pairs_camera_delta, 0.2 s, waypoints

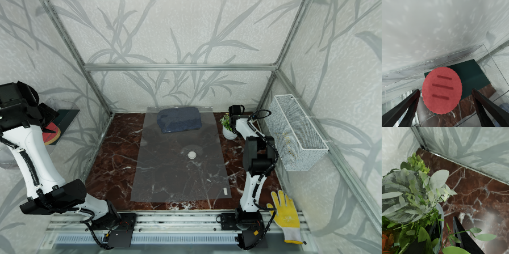R 314 24 975, 45 22 86, 50 74 -45, 32. L -594 -9 601, -65 12 75, 42 -77 49, 94. Camera 883, -1 -64 -77

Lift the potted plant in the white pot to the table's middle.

R: position x=-2 y=+3 z=+6 rotation rx=-0.7 ry=-0.3 rz=-0.4 grip=-1 | L: position x=-4 y=-5 z=-8 rotation rx=-5.3 ry=-3.2 rz=+3.5 grip=+1
